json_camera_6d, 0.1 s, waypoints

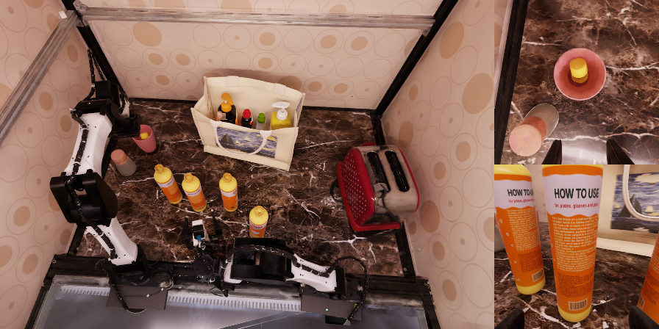R -157 181 926, -21 -85 49, 98 -17 11, 86. L -398 -112 960, -5 10 99, 99 -11 6, 37. Camera 977, 0 -50 -87
{"right": {"position": [-0.157, 0.181, 0.926], "rotation": [0.010, -0.503, -0.864, 0.979, -0.172, 0.112], "gripper": 0.086}, "left": {"position": [-0.398, -0.112, 0.960], "rotation": [-0.115, -0.989, 0.097, 0.992, -0.109, 0.065], "gripper": 0.037}}

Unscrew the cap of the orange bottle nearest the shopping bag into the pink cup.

{"done": true}
